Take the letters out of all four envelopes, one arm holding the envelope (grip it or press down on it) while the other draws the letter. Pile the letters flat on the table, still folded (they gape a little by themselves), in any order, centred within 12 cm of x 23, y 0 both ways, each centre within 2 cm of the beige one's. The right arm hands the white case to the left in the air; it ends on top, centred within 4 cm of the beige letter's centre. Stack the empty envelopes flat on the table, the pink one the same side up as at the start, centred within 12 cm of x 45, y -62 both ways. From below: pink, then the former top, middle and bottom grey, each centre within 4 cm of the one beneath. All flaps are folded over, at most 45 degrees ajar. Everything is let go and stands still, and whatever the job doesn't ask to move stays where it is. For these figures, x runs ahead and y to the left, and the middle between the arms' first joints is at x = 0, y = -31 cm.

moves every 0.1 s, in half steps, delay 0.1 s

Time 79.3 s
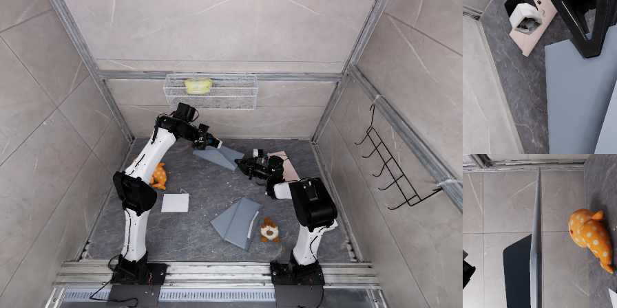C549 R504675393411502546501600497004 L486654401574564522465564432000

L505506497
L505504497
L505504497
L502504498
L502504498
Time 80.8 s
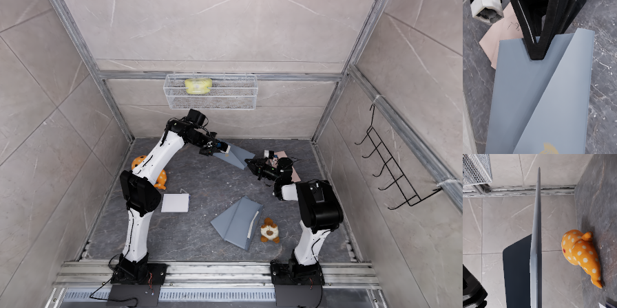C549 R520677395418506557503600494004 L494662394571569513468549419007

R584528487494516491496 L517482464486470508500
R561526487493510493496 L511476476493474507500
R560528485493510493496 L511478476493474507505
R564528485491510492496 L509482473493472507505
R578530484491514492496 L510484465490470508500
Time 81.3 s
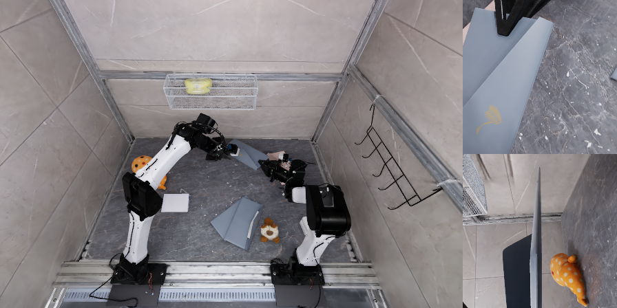C549 R535680396426511566506599490004 L500664388566574513477536410013

R563524487493510493496 L507480471495474505500
R560526485491510492496 L511476474495472505506
R562528483491512492496 L509478471493468505506
R570530482489516492496 L512480466493466507500
R582532485487526492496 L518486448488460508506
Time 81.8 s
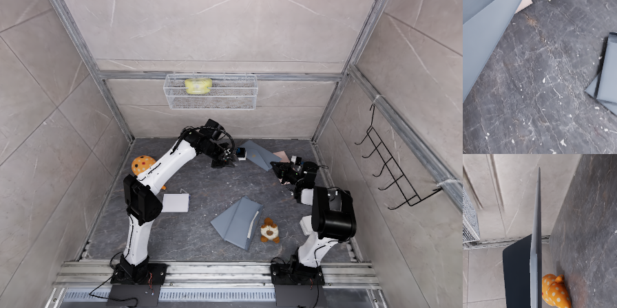C549 R550683397434516574509599487004 L504666380561578512487525404019

R582534487483532491496 L519486440486454508506
R577532488481540490496 L518486438486448508508
R575532489479546490496 L515484440488444508506
R573534489479550492496 L511484443491440506509
R573536491477550492496 L507484442493436505506
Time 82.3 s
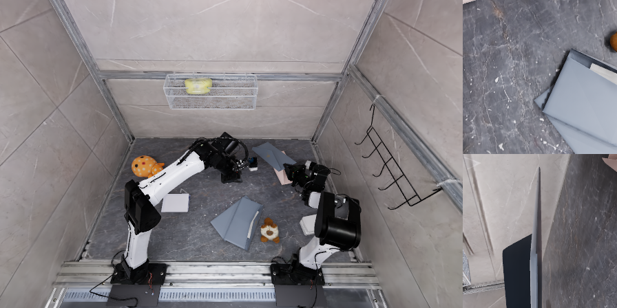C549 R565685396453524585510597478004 L511670364551585512508509401031

R563536491481542494496 L502484443495434503508
R552532491482536497496 L500482445498432502506
R533526488486524499496 L497480449500432498509
R519522487490514500496 L495480450503432496506
R511518486492508501496 L491478450505430493509
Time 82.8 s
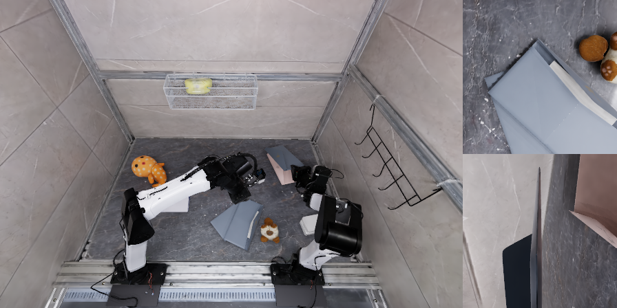C549 R575688396473532591508595469004 L514674345539590518542500409045

R506516487494506501496 L489476451508430491507
R505516487494504501496 L484474452508430487509
R503514486496504501496 L484472456511430484506
R502510490 L478470463514432480509
R501506494 L479470472516438481507
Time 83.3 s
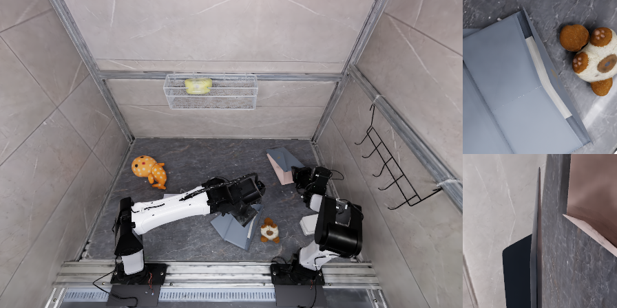C549 R575690395475534591508594467004 L514675330533590527568497426058

L480468486516446481500
L483466495516452481505
L482468501515460483505
L481468503517466483500
L483466503517472485500
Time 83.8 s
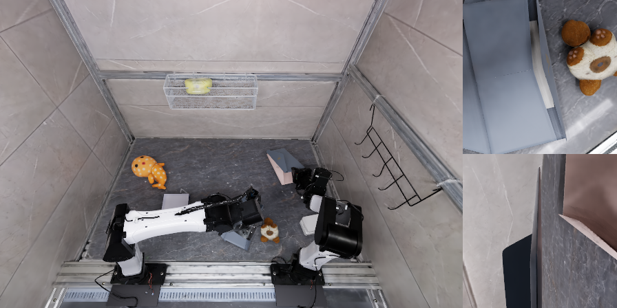C549 R575690395475535590507594466004 L512676321530588536584493447067

L485466505517474487500
L488466512516480489500
L484470511516480489500
L482470509516480489500
L482470507516482489500
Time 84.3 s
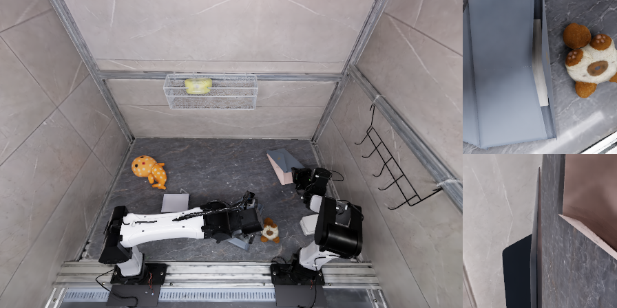C549 R575691395475535590507594466004 L512675319530587540589490455067

L486468512516486491500
L487468518516490493500
L486468522515492495500
L486470520515494495500
L486470520517494495500
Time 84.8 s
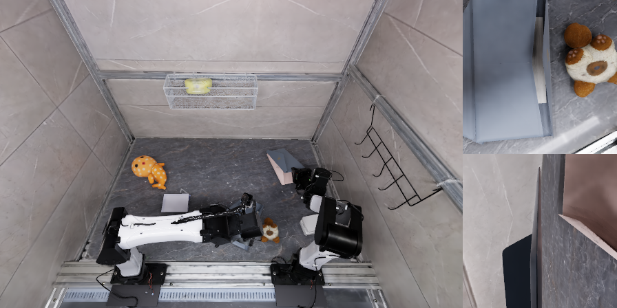C549 R575691395475535590507594466004 L511675317530586542590488459067

L486470520517494495500
L490472519515494497500
L495480513511496498500
L499492508506498499500
L501496504
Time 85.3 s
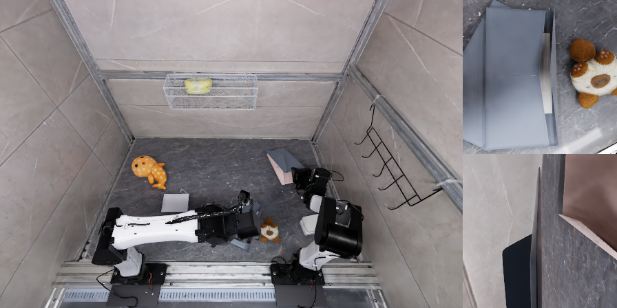C549 R575691395475535590507594466004 L510672319530583548591489460067

hold
hold
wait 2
R500514500 L506514503
R500526500 L511528508
R500548500 L517554515498500500495
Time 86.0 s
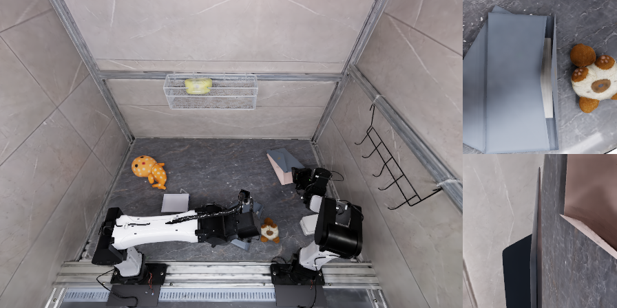C549 R575690394475533591508594467004 L511672320531581549591489461067

R502566502 L525578521498500502495
R502566502 L528582524
R501548504 L534592527498500502492
R503530507 L536598525498500502492
R503528507 L538602525
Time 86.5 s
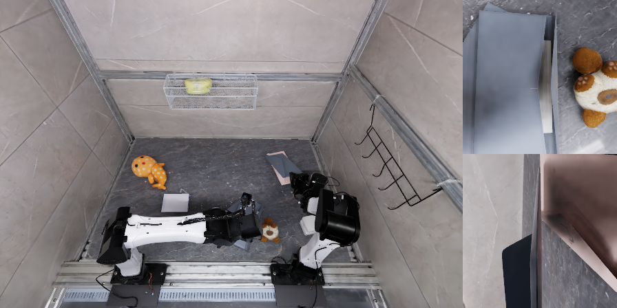C549 R575700394475535591507594466004 L514684324531581550592488462056

R502526502 L531578520
R502522500 L531578522496502501494
R500516500 L532582524496502501494
R500516500 L532592524496502501500
R500518500 L529606528493502505500
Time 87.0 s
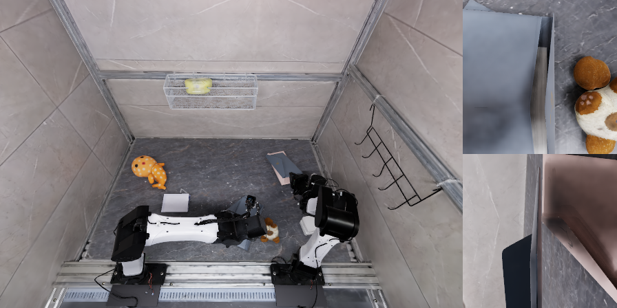C549 R575701395476533591508595468004 L519695328531580551592487463050

R500520500493500503496 L527604529493504503500
R500518498493500503496 L522578522496504501500
R500512500496500501540 L520570522496504501500
R500506500498500502540 L521564520496504501500
R500506500498500502538 L517558519495504503500
